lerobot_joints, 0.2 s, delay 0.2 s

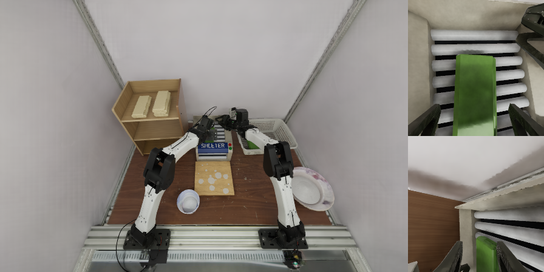R joints 14 140 115 2 -32 53, 628 -50 148, 61 71 -35, 9 -50 -86, 39. L joints -31 131 111 -26 -10 -22, 540 24 112, 67 -18 -72, -12 -98 14, 89. Camera -42 39 795, 64 1 -77, 0 -100 -1
{"right_j1.pos": 14.1, "right_j2.pos": 140.2, "right_j3.pos": 114.5, "right_j4.pos": 2.1, "right_j5.pos": -32.3, "right_j6.pos": 52.8, "right_grip.pos": 43, "left_j1.pos": -31.1, "left_j2.pos": 131.0, "left_j3.pos": 110.5, "left_j4.pos": -26.5, "left_j5.pos": -10.5, "left_j6.pos": -22.3, "left_grip.pos": 99}

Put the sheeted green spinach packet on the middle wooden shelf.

{"right_j1.pos": 10.3, "right_j2.pos": 133.4, "right_j3.pos": 121.8, "right_j4.pos": -27.2, "right_j5.pos": -28.3, "right_j6.pos": 35.6, "right_grip.pos": 43, "left_j1.pos": -32.6, "left_j2.pos": 125.3, "left_j3.pos": 112.1, "left_j4.pos": -35.4, "left_j5.pos": -12.9, "left_j6.pos": -23.2, "left_grip.pos": 100}
